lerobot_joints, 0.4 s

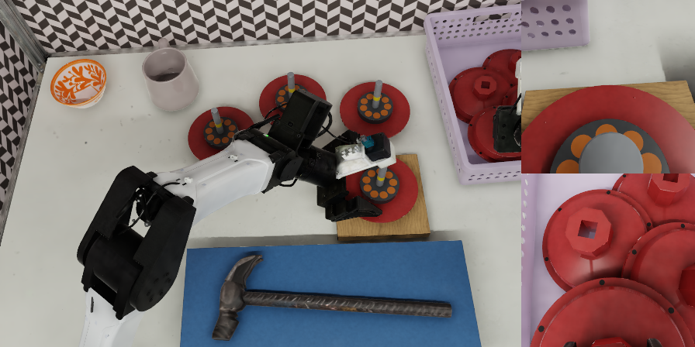R joints -3 107 68 -6 -4 -4, 496 -319 87, 69 2 -72, 4 -100 1, 37. L joints -34 132 93 -15 42 40, 389 -92 54, -1 -81 -59, -100 -1 3, 91. Camera -3 -6 847, 46 11 -88, 6 -99 -10
{"right_j1.pos": -3.0, "right_j2.pos": 107.0, "right_j3.pos": 67.8, "right_j4.pos": -5.9, "right_j5.pos": -3.6, "right_j6.pos": -3.7, "right_grip.pos": 39, "left_j1.pos": -34.3, "left_j2.pos": 131.6, "left_j3.pos": 93.4, "left_j4.pos": -14.5, "left_j5.pos": 42.1, "left_j6.pos": 40.2, "left_grip.pos": 96}

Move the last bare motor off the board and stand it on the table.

{"right_j1.pos": -2.7, "right_j2.pos": 107.0, "right_j3.pos": 66.7, "right_j4.pos": -4.8, "right_j5.pos": -3.3, "right_j6.pos": -2.8, "right_grip.pos": 0, "left_j1.pos": -34.4, "left_j2.pos": 132.1, "left_j3.pos": 94.5, "left_j4.pos": -13.8, "left_j5.pos": 41.6, "left_j6.pos": 39.7, "left_grip.pos": 97}
